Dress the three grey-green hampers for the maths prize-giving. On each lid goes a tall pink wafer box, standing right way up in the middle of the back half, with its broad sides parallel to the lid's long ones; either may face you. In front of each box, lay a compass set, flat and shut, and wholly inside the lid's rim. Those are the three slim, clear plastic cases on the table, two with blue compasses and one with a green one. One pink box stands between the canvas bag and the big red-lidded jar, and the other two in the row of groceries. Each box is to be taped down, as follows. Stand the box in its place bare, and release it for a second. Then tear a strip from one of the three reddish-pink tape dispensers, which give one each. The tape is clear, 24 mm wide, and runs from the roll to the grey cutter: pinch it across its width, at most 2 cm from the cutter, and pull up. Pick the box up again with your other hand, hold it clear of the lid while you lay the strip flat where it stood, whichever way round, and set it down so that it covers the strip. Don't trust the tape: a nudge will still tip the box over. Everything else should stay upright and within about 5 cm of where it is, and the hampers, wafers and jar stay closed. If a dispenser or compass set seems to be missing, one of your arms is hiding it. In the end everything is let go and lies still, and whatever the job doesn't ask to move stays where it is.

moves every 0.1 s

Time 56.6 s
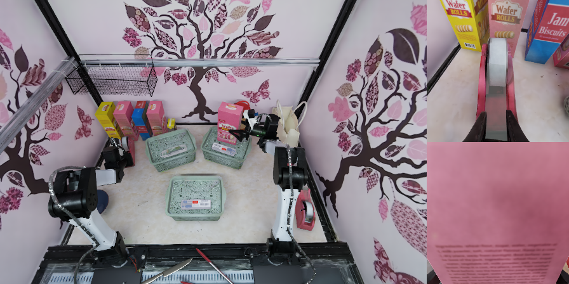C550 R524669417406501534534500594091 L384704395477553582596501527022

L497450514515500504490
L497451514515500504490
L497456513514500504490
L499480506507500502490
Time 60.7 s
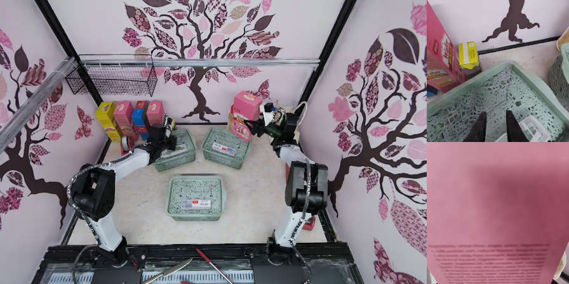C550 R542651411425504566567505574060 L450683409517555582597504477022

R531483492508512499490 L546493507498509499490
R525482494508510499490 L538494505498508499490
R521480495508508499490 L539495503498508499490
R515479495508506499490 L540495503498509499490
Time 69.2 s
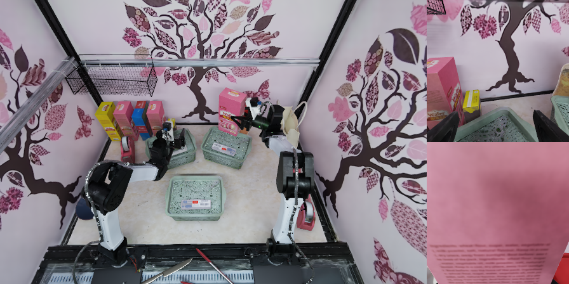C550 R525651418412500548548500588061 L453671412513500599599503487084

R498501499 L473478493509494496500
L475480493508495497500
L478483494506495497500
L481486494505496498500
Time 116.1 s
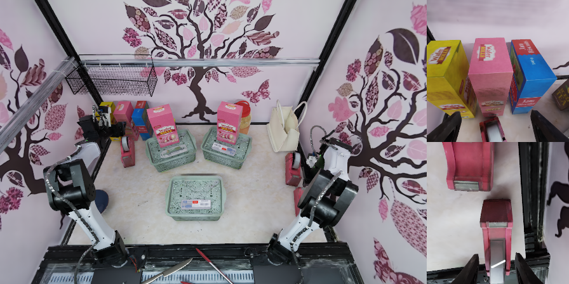C550 R607693346499600493598500483041 L379671421503537593600501496079

L485519512500487499500
L489516511500491499500
L493509511501495500500
L496505513502497501500
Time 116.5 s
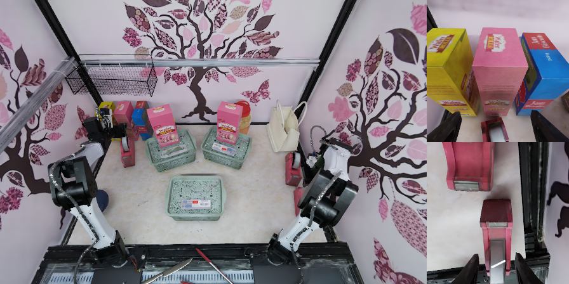C550 R607693346499600493598500483041 L377676423498539592600500502079

L497504514
L498503513501498501500
L498504513
L498504512501499501500
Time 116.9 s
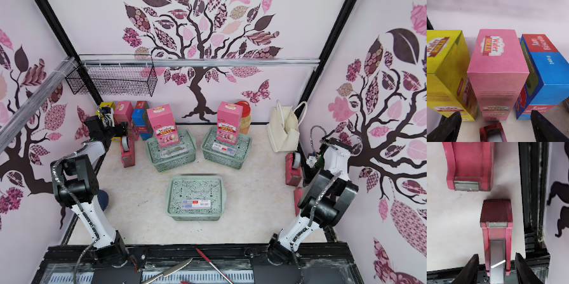C550 R607693346499600493598500483041 L377677426499539592600500501079

L498506509
L498506506
L498504505
L498503505
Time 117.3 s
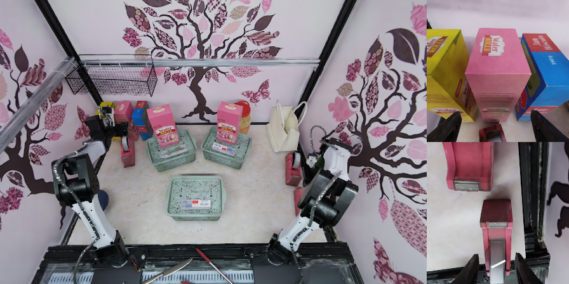C550 R607693346499600493598500483041 L377677427499539592600500501079

L498503505
L498503505
L498503504
L498501503
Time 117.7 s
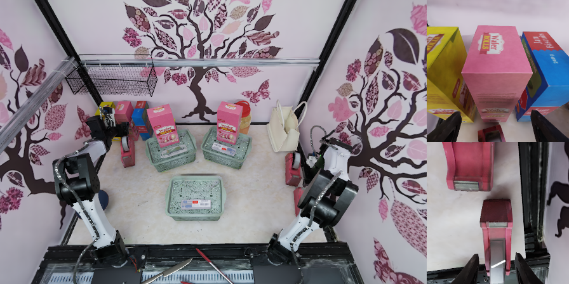C550 R607693346499600493598500483041 L378679428499539592600500501079

L498499502
L498497501
L498497501
hold
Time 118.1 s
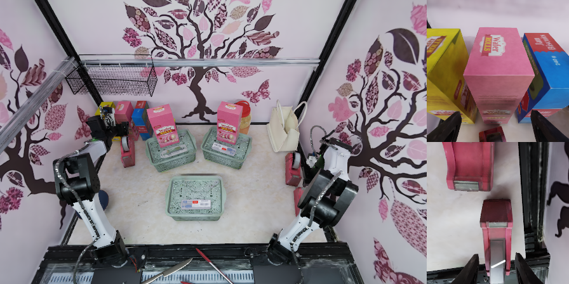C550 R607693346499600493598500483041 L377678428498538592600501502079

hold
hold
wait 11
L500506506
L501510513499499499500
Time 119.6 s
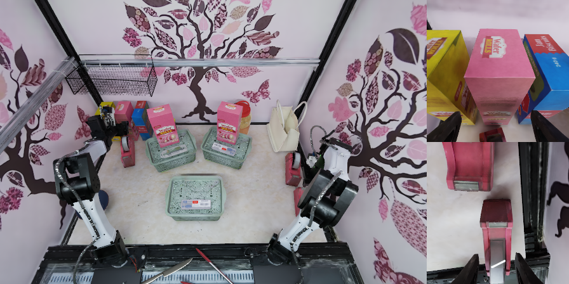C550 R607693346499600493598500483041 L377678429498538592600500502079

L501513522
L502513526
L502510524
L501509521
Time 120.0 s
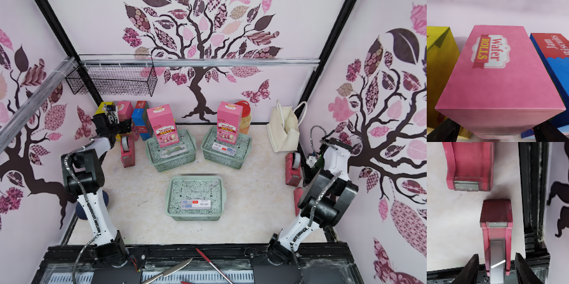C550 R607693346499600493598500483041 L377683438498538592600500502079

L501506516
L501505513499501500500
L502504507
L502503503
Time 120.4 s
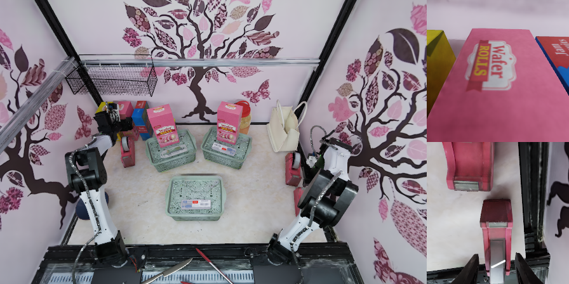C550 R607693346499600493598500483041 L377683442498538593600500502079

L502503500
L502503500
L502502500
L502502500
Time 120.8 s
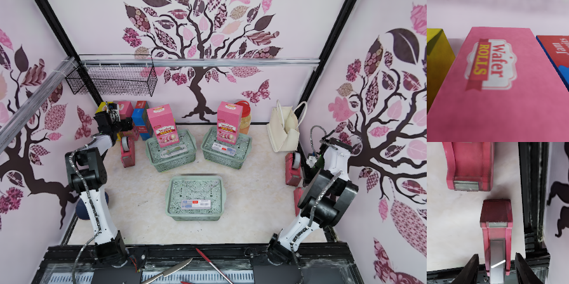C550 R607693346499600493598500483041 L377684442498538592600500502079

L502502500499500500460
L502502500500500500460
L501502500500500500460
L500502500500500500460
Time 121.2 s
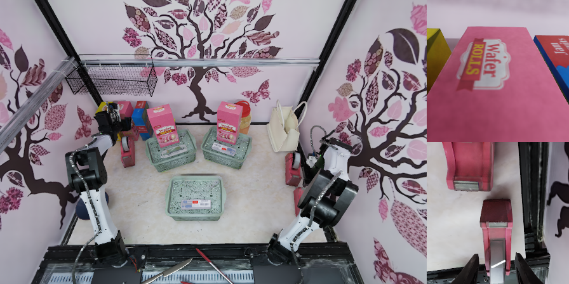C550 R607693346499600493598500483041 L377684442498538592600500502061

L500502500500500501460
L500502499500500501460
L500492500506500501490
L500481501513500501490
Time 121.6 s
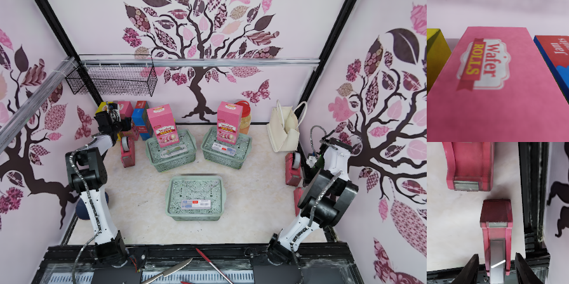C550 R607693346499600493598500483041 L377684442498537593600500502061

L500474498518500501490
L500468495522500501490
L500463490524500501490
L500458487525501501490
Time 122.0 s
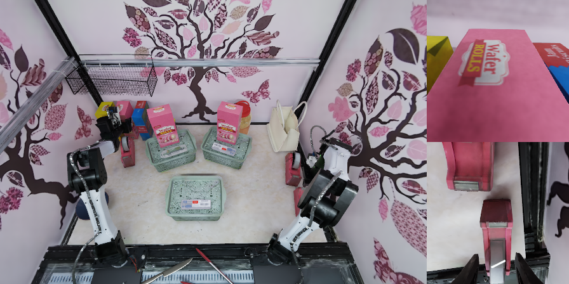C550 R607693346499600493598500483041 L377683441497523597600501503061

L500454483526501501490
L502449482527501501490
L502447479528502502490
L501444477529502502490
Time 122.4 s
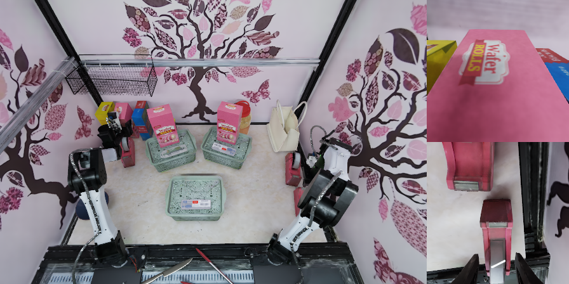C550 R607693346499600493598500483041 L379683436497509600600500503061

L500441474530502502490
L499439472532502503490
L499438469532501503490
L500440466531501503490
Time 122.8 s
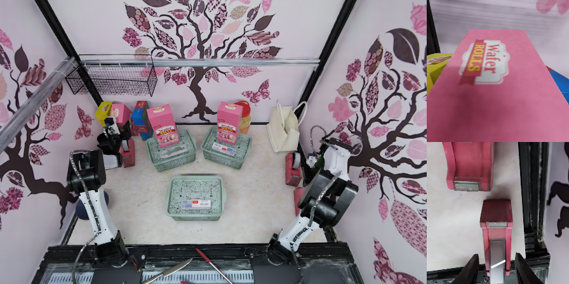C550 R607693346499600493598500483041 L379679430497491600600499503061

L501442462527501503490
L500442459523501502490
L500439458517501502490
L500431459513502502490
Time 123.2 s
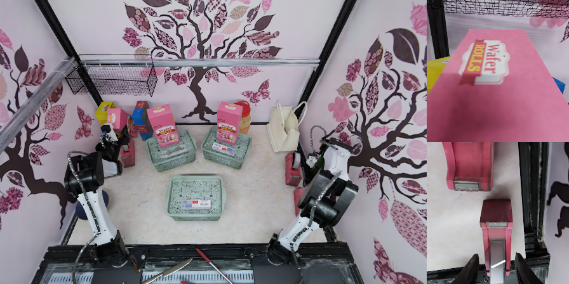C550 R607693346499600493598500483041 L379676421496484599600497503061

L501431469513502503490
L501439469507502503490
L502454468500502502490
L502463462492502501490
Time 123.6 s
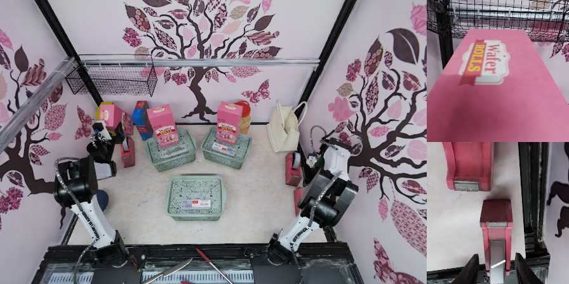C550 R607693346499600493598500483041 L379664413497482598600498502061

L502460460489502501490
L502463461487503501490
L502472464485503501490
L504482468484504501490
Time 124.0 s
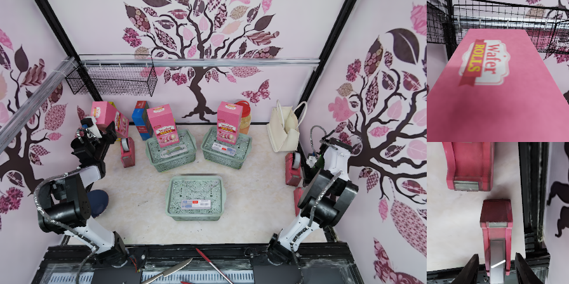C550 R607693346499600493598500483041 L379652402498494600600498502061

L505489470483505501490
L508486473484506501490
L509477476487506502490
L509461481495505504490
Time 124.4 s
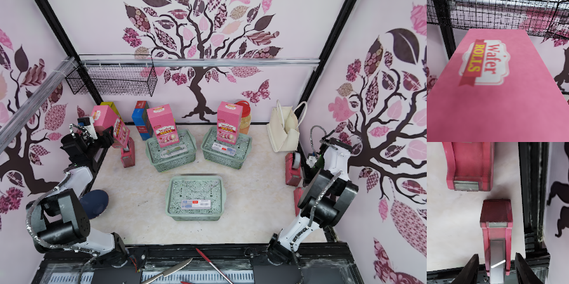C550 R607693346499600493598500483041 L380653396502514599600495499061

L508452483502504506490
L506459487504503505490
L504468489505503505490
L502473491506502504490
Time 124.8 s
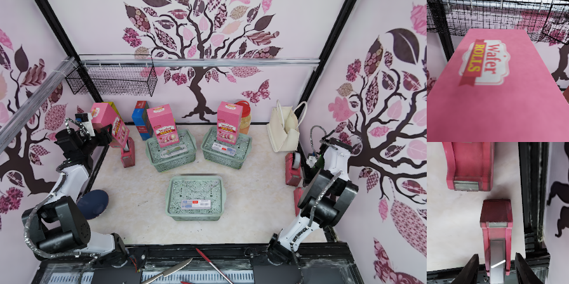C550 R607693346499600493598500483041 L381649394504518598600496497061

L502472492507502504490
L502470492508502504490
L502469492508502504490
L502471493508501504490
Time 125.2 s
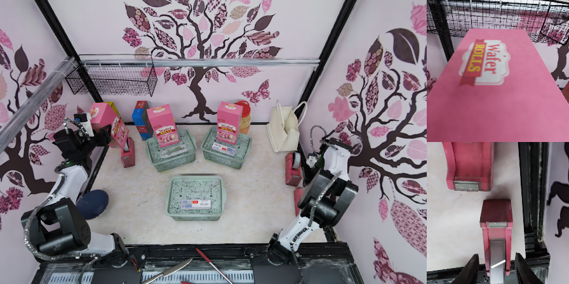C550 R607693346499600493598500483041 L381646393504516599600497496061

L502476496507501504490
L501486499504501502490
L499495501
hold
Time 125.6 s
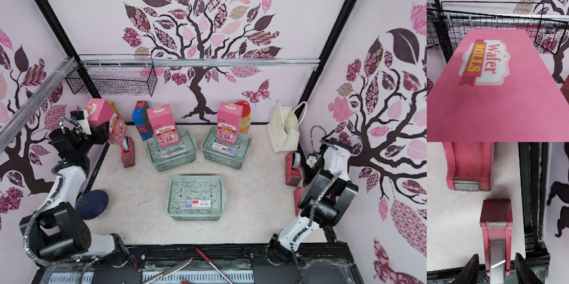C550 R607693346499600493598500483041 L382641392505512599600500495061

L499502501
L499502501
L499502501
L499503501
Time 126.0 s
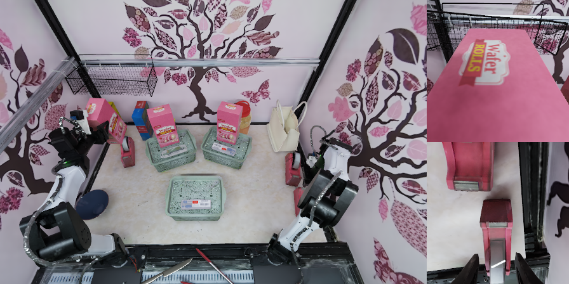C550 R607693346499600493598500483041 L382641392505511599600500495061

L499503501
L499503501
L499503501
L499503501
L499503501
L499503501
L499503501
L500502501
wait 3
L506508494493502500490
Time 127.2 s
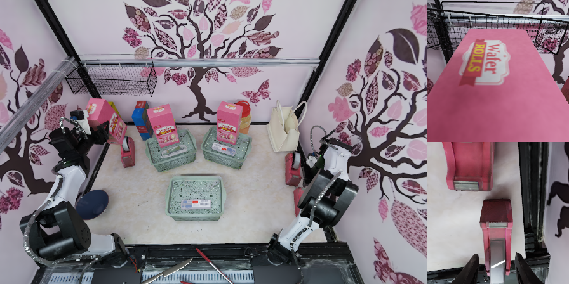C550 R607693346499600493598500483041 L382641392505512599600500495061

L512515489486506499490
L522513480481510499490
L531505472480514500490
L539494467483518501490
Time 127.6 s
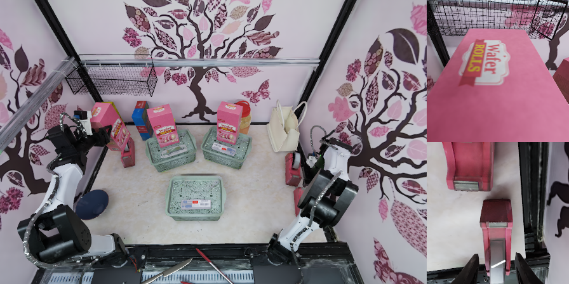C550 R607693346499600493598500483041 L386644389512527596599498488061

L545489464486520501490
L543492468488519501490
L545497468491520500490
L549498469494522500490
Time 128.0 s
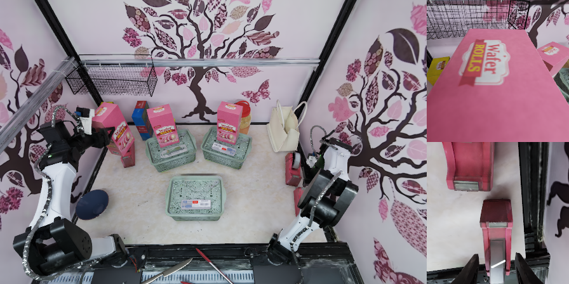C550 R607693346499600493598500483041 L395639382525534591596499474061

L550496469497523499490
L552493468499524499490
L553491467501524499490
L550492469501522499490
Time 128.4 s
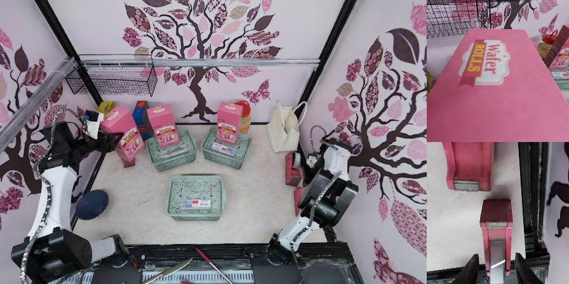C550 R607693346499600493598500483041 L407637375541535584590500456061

L550495468500523499490
L551499468499524499490
L545502471498522498490
L547502470499522498490
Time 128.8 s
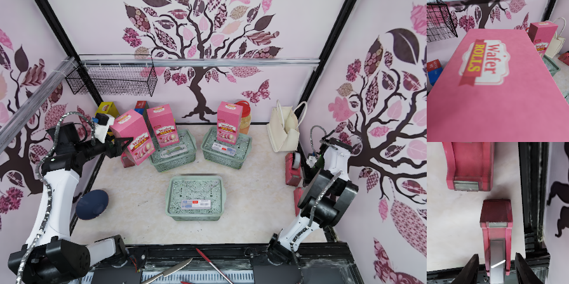C550 R607693346499600493598500483041 L419636369556534575580501440061

L549501469499523498490
L545502471499521498490
L546505470498522498490
L546507470498523498490
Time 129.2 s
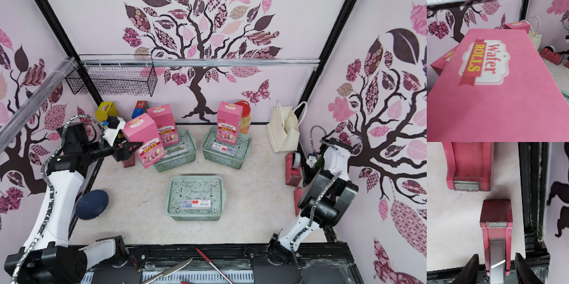C550 R607693346499600493598500483041 L432636364569533564567503426061

L542507472497521498490
L543508472497522498490
L544510472497522498490
L540510475496521498490
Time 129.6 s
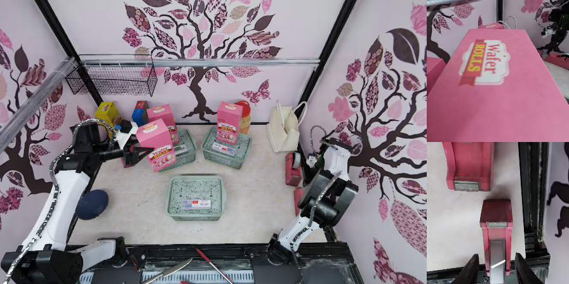C550 R607693346499600493598500483041 L444636359580533551552506415061

L541512475495522498490
L542513476495523498490
L538511477495520498490
L540507475496522498490
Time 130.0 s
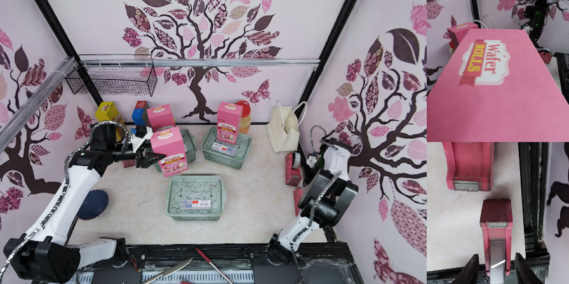C550 R607693346499600493598500483041 L456640355587534534535504406061

L538505476497521498490
L536505477497521498490
L532506477496519498490
L526504479495516498490
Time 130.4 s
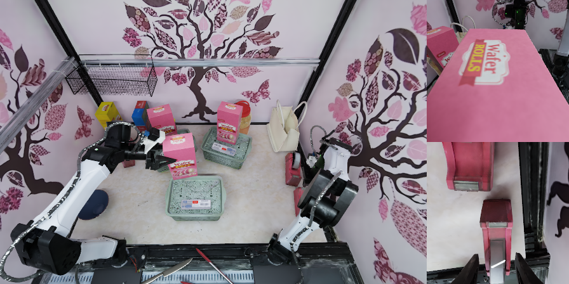C550 R607693346499600493598500483041 L467642352592535520519505402061

L522503480495514498490
L518502481495513498490
L514502482495511498490
L512502483494510498490
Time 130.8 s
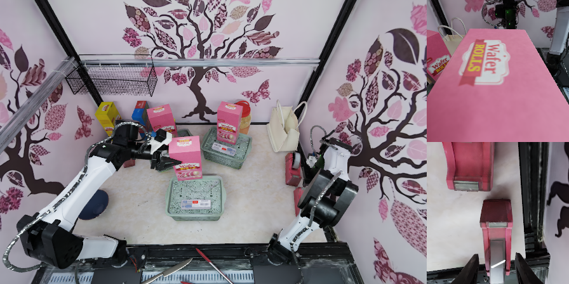C550 R607693346499600493598500483041 L471642351593535513512506401061

L512502483494509498490
L512502483494509498490
L512502483494509498490
L512502484494509498490
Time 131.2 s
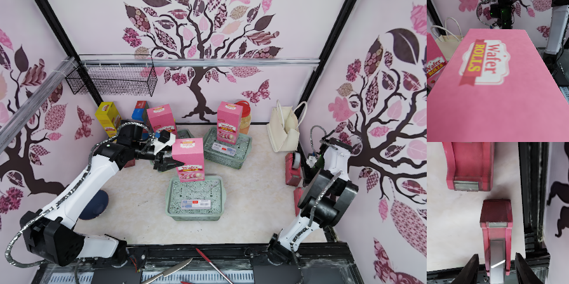C550 R607693346499600493598500483041 L474643350593535509508505400061

L509501485494508498490
L506500486494507498490
L503499486495506498490
L503499486495506498490
